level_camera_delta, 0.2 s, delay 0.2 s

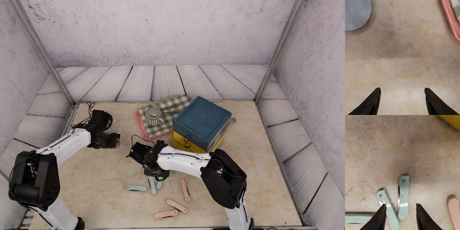R -67 817 390, 1 95 31, 100 2 -9, 43. L -299 798 518, 6 92 38, 100 -5 -4, 61. Camera 890, -1 75 66, 100 1 0

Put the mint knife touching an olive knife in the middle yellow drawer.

R507504501501500496501 L499504483493500501501
